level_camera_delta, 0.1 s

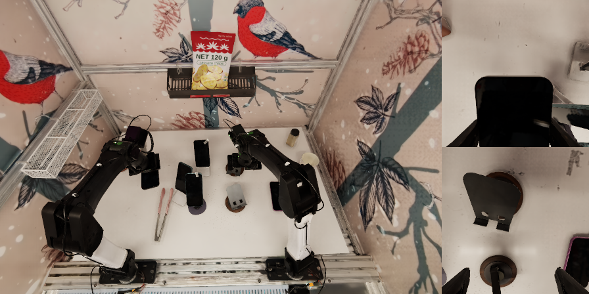R 87 772 502, 1 98 18, 100 -1 2, 91. L -311 715 470, 0 94 35, 97 -8 22, 72. Camera 902, -1 78 63, 100 2 0

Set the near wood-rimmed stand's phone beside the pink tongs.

R462480523519502501501 L478520496502503500484
